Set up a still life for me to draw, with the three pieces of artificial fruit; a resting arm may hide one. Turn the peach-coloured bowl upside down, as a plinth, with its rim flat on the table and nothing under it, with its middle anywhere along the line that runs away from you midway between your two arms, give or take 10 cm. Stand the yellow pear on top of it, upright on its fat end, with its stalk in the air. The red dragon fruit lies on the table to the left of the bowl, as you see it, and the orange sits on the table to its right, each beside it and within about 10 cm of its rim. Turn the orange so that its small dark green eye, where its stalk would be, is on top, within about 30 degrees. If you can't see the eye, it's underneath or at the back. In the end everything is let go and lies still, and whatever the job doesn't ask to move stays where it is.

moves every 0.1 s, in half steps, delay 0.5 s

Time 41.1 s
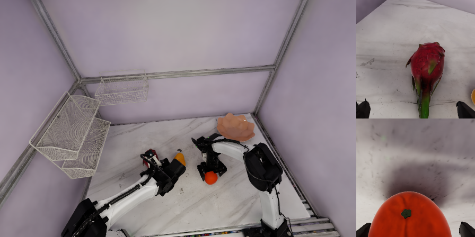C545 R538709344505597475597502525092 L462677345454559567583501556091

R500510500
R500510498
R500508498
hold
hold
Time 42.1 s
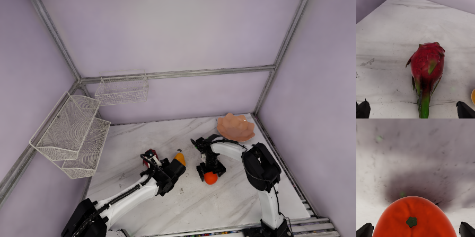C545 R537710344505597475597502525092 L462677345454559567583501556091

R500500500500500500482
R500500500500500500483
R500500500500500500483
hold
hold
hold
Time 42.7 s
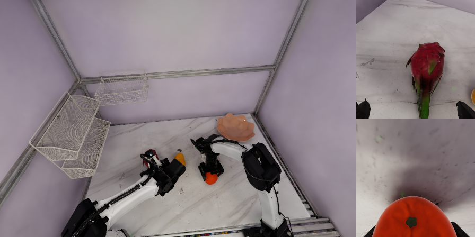C545 R537710344505597475597502525069 L462677345454559567583501556091

hold
R502484504506500502490
R503470508512500507490
R507458515523500512490
R510448523535500516490
R514444535547500521490
R515446547553500524490
R518456559556502526490
R521460570559502524490
R523464576561500524490
R521462582563498524490
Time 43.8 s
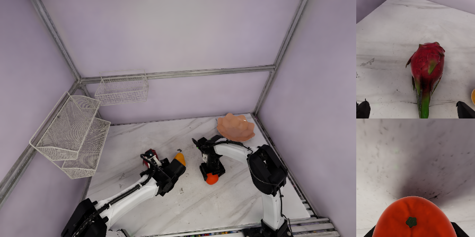C545 R538707343500598481597505525069 L462677345454559567583501556091

R520462586562498526490
R520462588564498526490
R520462592566498527490
R518460591566498527490
R514458591566498527490 L516504507
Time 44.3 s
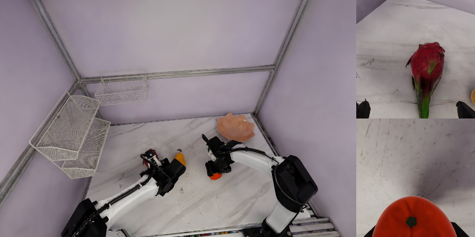C545 R543702348485598510596512525069 L462677345454559567583501556091

R510456591568496529490 L531510514
R508454585566496527490 L556518526502500502500
R507452581565496524490 L576524535
R499444572557496520490 L568522531504500502500
R497442568553496520490 L566520529506500502500
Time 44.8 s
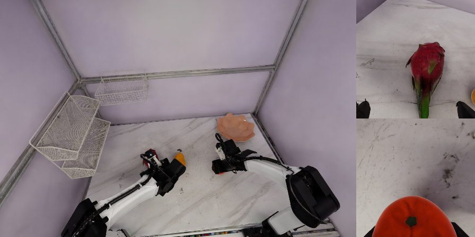C545 R550704358475589537595516527069 L462677345454559567583501556091

R498446562551496517490 L566520531506500502500
R504456554547496517490 L574520535506500502500
R505466548543498515490 L580526535504502504500
R505468546543498515490 L580528533504500504500
R505464546543498513490 L576528531504502506500
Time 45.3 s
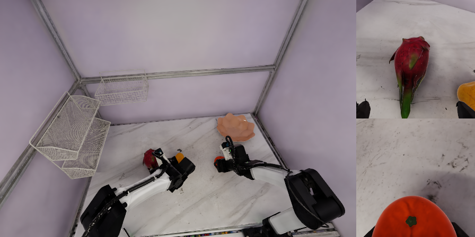C545 R553705365466577554593520530069 L471681350454558567583501556091

R505462544543498513490 L574530531504500506500
R505458544543498513490 L570532529501500508500
R505458542543498513490 L566530527501500508500
R504456536538498509490 L543524515499502508500
R504454534538500509490 L534524508499502510500
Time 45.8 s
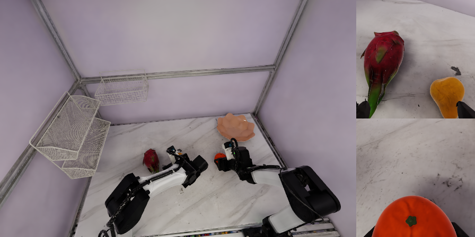C545 R554706370461565565592522533069 L487685357455556570584498555091

R504456532538500509490 L530522508497500510500
R506464528535500510490 L535522512499500508500
R508464525532500508490 L528524506497500510500
R508464527533502510490 L512522499495502510500
R510470527533502510490 L506518496495502510500
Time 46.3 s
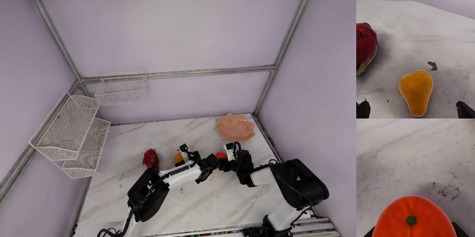C545 R555707373457554573590523536069 L499689363456554572584497554091

R508472523531502510490 L502516494495500510500
R511476519528502508490 L502516496495500508500
R511482513524504508490 L502516496497502508500
R511488513520504505490 L504516496497502508500
R513492511518504505490 L504516496497502508500
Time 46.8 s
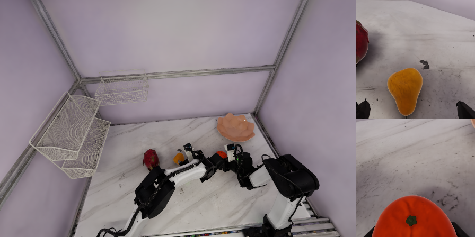C545 R555708375455545577589523539069 L504690365456553572584497554091

R514492507512504503490 L502512496498500506500
R514492505510504503490 L500504498
R514492503506504502490 L500496500
R514492503506504502490 L500494502
R514492503504504500490
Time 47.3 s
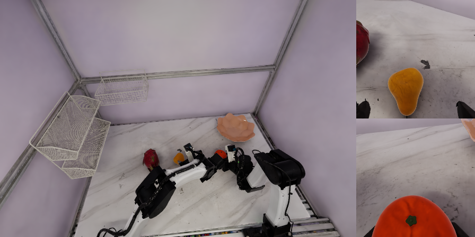C545 R555708378452533581588522543069 L504691365455553572584499554091

R514494503
R512494503
R508494503
R504494502
R502494502
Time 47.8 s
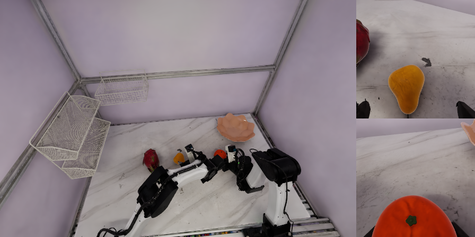C545 R555708378452531582588522543069 L504692365454552571584501554091

R502494502
R500494502
R500494502
R500494502
R500494502
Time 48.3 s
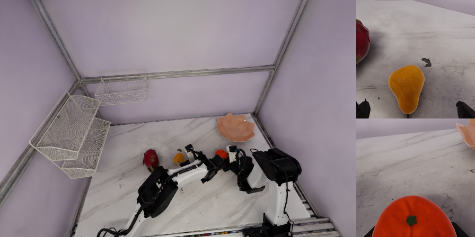C545 R556708378453531583588521542069 L504692365454552571584501554091

R500494502
R500494502
R500496502
R500496502
R500496502
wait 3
R500496502500500500524
R500496502500500500524
R500496502500500500518
R500496502
R500496502
R500496502
hold
hold
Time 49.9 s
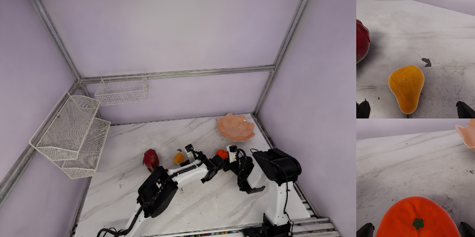C545 R556708378453530583588521542091 L504692365454552571584501554091

hold
hold
hold
hold
hold
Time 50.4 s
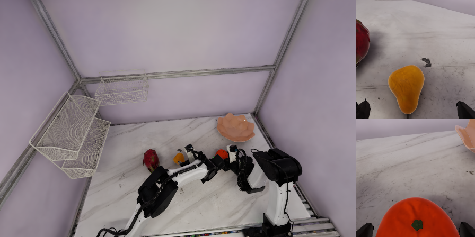C545 R556707378453530583588521542091 L504692365454552571584501554091

R505490492 L500500500500500500494
R511482483 L500500500500502500494
R522470467
R529468450
R523474451497498490500
R515480461495498482500
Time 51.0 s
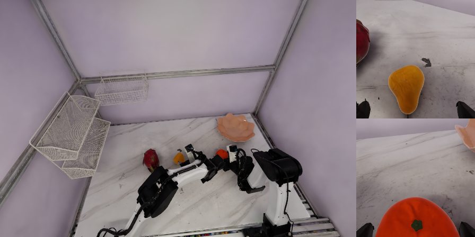C545 R556707378453531583588521542091 L504692365454552571584501554090

R508490474492498471500
R511502481488500463500
R513510485485502457500 L490510505506494498500
R515510493483502453500 L479522513512488499500
R514504499483500449500 L466542526522480499500
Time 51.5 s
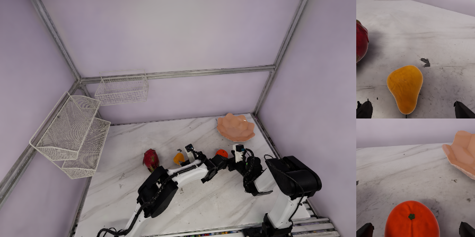C545 R562697375456527586590518540091 L505692365454552572584500554086

R514502503484500445500 L456560535530474500500
R510516497483498459500 L462556532524478502500
R512518497481498457500 L460562533524476502500
R514514499481498455500 L461556537528476500500
R515498509483496449500 L463552540526478500500
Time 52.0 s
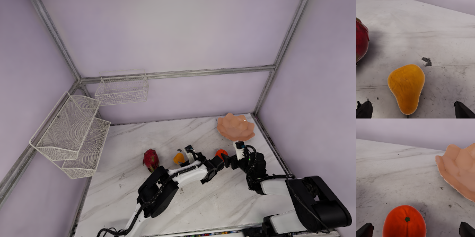C545 R565688374465534587592496539091 L504694365453550573583498555086

R515486515488494445500 L467548540522480499500
R517492515486492445500 L482526529516486499500
R517502511482492443500 L495508520514492499500
R517512513480492443500 L499502510510496499500
R517520515478490442500 L500506506506498500500
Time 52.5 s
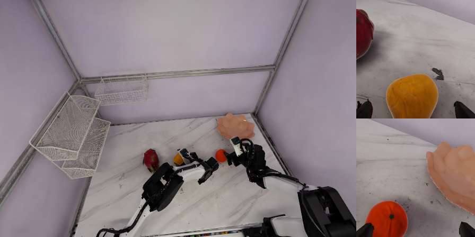C545 R568686376475547585589476539091 L496704371443541571576492565086

R517528515476490444500 L498508506
R517528517476488444500 L498508504
R515526519476488444500 L498508502
R515526519476486444500 L496510502
R515526519476486446500 L498506502
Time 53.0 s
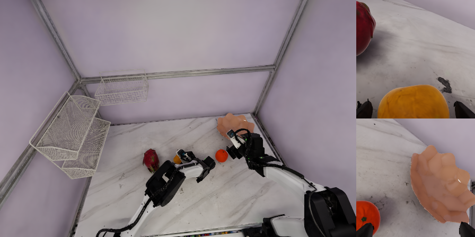C545 R572678381489555583576451543091 L493708374439536570571487569086

R515528517474484446500
R513526517475484448500
R509526515475484452500
R505526508478488462500
R506524506482490471500
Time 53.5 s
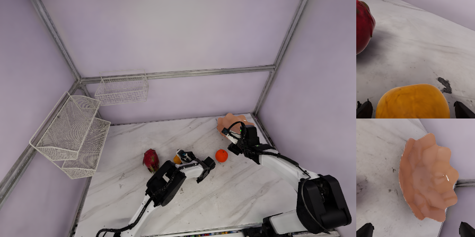C545 R576678387503564577555434552091 L493709375438535571571487569086

R504522506484492477500
R503520508485494481500
R503518512485496483500
R501520510487496485500
R500522504489496489500
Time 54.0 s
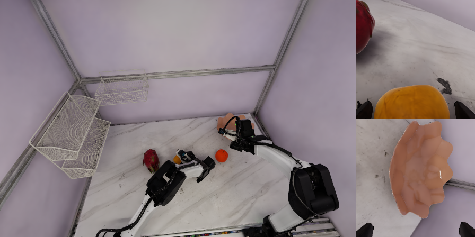C545 R580678391516569571531428563091 L493708375438535571571486569086

R498524500490498493500
R496524498490498495500
R494522500492498495500
R494522500492500497500
R496520500494500498500
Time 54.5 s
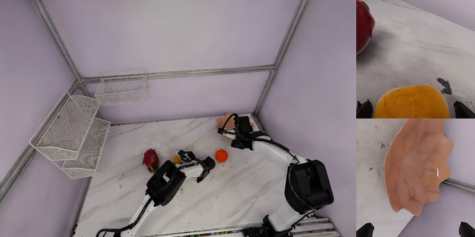C545 R581677393520570569524428566091 L493708375438535571571486569086

R494512500
R494502500
R496500500
hold
hold
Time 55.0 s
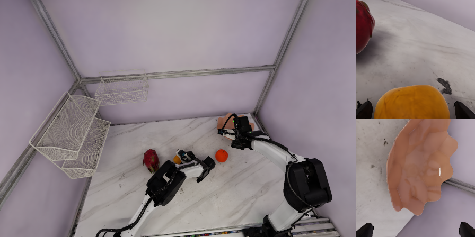C545 R581680393522571567522430568091 L493708375438535571571486569086

hold
L500500500500500500460
L500500500500500500460
L500500500500500500478
L500500500500500500480
L500500500500500500480
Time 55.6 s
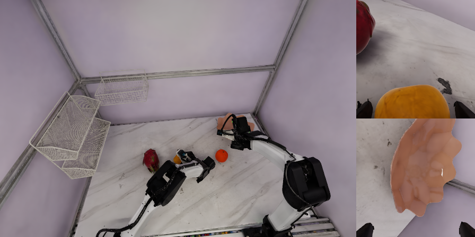C545 R580681393522572566521430569091 L493708375438535570571486569086

L500500500500500500480
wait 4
R500500500500500500460 L496484494498498494490
R500500500500500500460 L493468489495496488490
R498512498500500500474 L488456477492492475490
R498524496500500500495 L484442469489488461490
R496548494 L479432458487486449490
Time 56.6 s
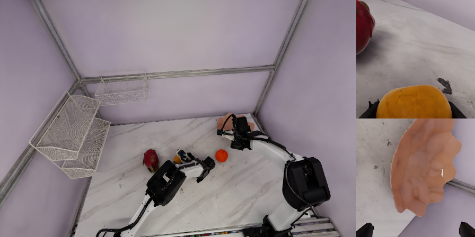C545 R580681393522572566521430569091 L493708375438535570571487569066

R497572490 L471434448484484445490
R498590496 L462448435480484445490
R502594506 L463462431476484444490
R505576520 L461468427476486444490
R506556526 L465468427476486444490
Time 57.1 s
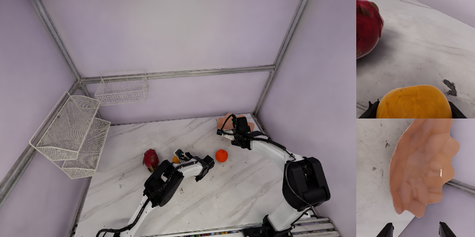C545 R580681393521571567522430568048 L491705372439542567567483572066

R510540535 L465466427476486442490
R513538539 L467466430476486442490
R517540541 L467468430476486442490
R519538545 L469470430476488442490
R512518537 L473472432476488442490
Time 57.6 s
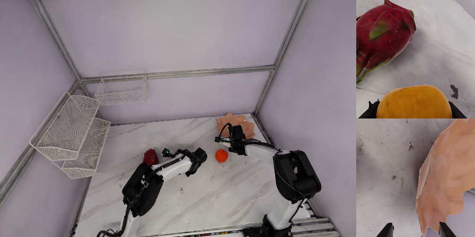C545 R580699394522573565521432570048 L482693362450568554550471582066

R506502526504496500500 L474472434476490442490
R503492514 L478472438476490442490
R501492512 L480474441476490440490
R503496508 L484474445476492440490
R504498506 L488474447478494440490
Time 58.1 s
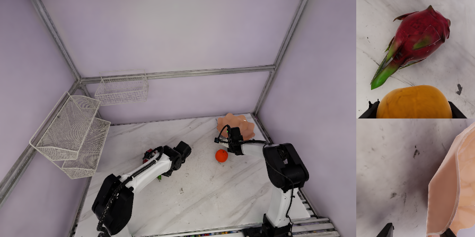C545 R582707399523573564522432570048 L473685353468584543532467589066

R504500504 L493472451478496440490
R504500502 L495472454480498439490
L499470458480498439490
L501464462484498437490
L506458464486500439490
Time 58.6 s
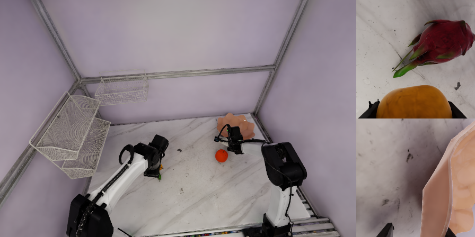C545 R582707401523572566521430569048 L463678346492595530508471595066

L510454469492500443490
L518456475497504454490
L520462475500506464490
L518464477504508470490
L513466481506506474490
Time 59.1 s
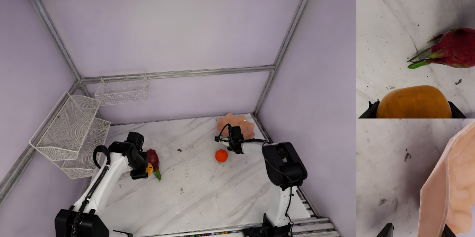C545 R582707402522572566520431569048 L455675340519597517489485598066

L511464485505504478490
L511464485507504480490
L511466487507504480490
L511470487507504482490
L515472489507504484490
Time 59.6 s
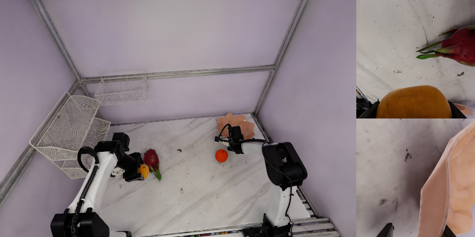C545 R582707402522572566520431569048 L452672336536592512484494598066

L518472493509506487490
L520474495509506489490
L518476497511504489490
L518476497509504489490
L518478497509504489490
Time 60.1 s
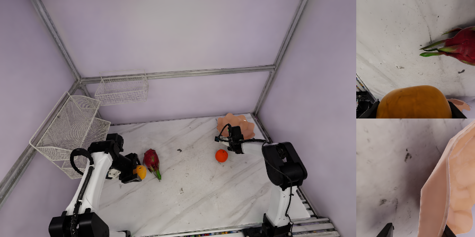C545 R582707402522572566520431569048 L450670334541591511482496598066

L516480499509502491490
L510488501507502492490
L506494500
hold
hold
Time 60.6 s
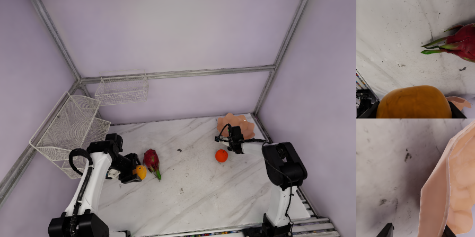C545 R582707402522572566520431569048 L451669334543590511483496599066

hold
L498504502
L498504502
L498504502
hold
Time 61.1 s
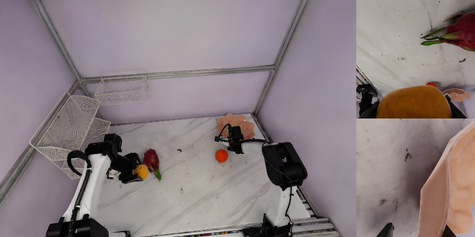C545 R582707402522572566520431569048 L452667333547587513484493599066

hold
hold
hold
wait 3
R500500500500500502460
R500500500500500502460
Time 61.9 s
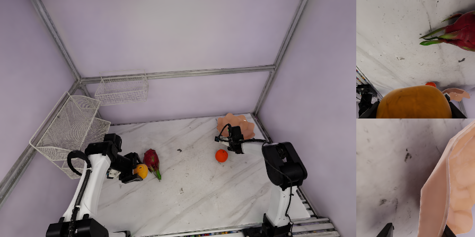C545 R582707402522572566520431569048 L452667334547587514484493598066

R500500500500500500470
R498500500500500500492
R496504496498498500495
R496504494498498500495
R496504494498498500495
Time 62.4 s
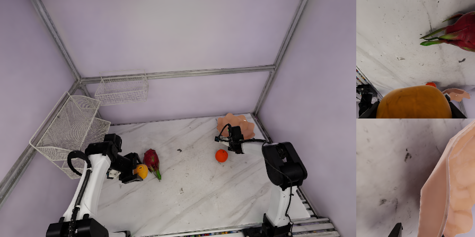C545 R582707402522572566521431569019 L452667334547587514484493598066

R496504494
R498504494
R498504494
R498504494
R498504494
R500504494
R500504494
R498504494
R498504496
R500504496
R500504496
R498504496
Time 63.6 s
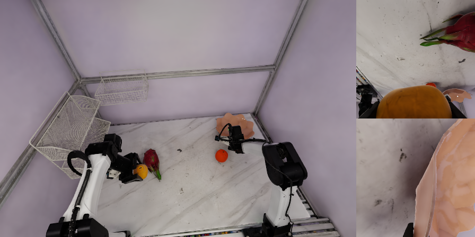C545 R583706403522571567522430568005 L452667333547587514484493598066

R498504496
R500504496
R500504496
R498504496
R498504496
R500504496
R500502496
hold
R494480496498502506495
R492460495497504514495
R484434493496510526495
R478412497498516536495
R474398500499522546495
R474386506504528552495
R471374514508532555495
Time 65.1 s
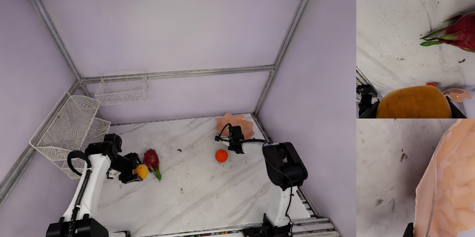C545 R582706402521572566522431569005 L452667333547587514484493598066

R471364518512534555495
R464358522514534555495
R463356520516534555495
R459356517516536555495
R457358515514536555495
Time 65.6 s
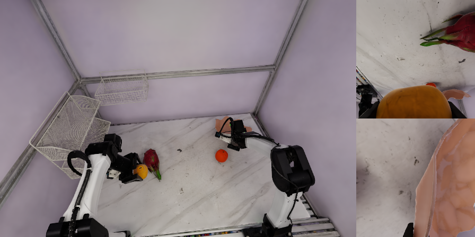C545 R577698395507584554539448576005 L452667334547587514484493598066

R451358515514534557495
R447360512516534557495
R443362510516532557495
R437364510516532557495
R433364512516530557495
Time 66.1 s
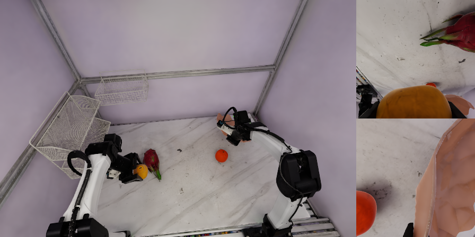C545 R568681392488587549567471568005 L452667334547587514484493598066

R431366511518532557495
R431372511518532559495
R431374509520532559495
R431380511520532561495
R431390513520532561495
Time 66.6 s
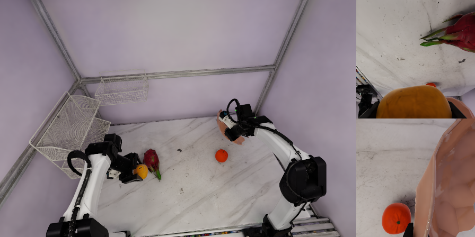C545 R558668387471583547583498555005 L452667334547587514484493598066

R431402515518532561495
R431406517520532561495
R433408520522534564495
R433404520522534566495
R433408520524534566495
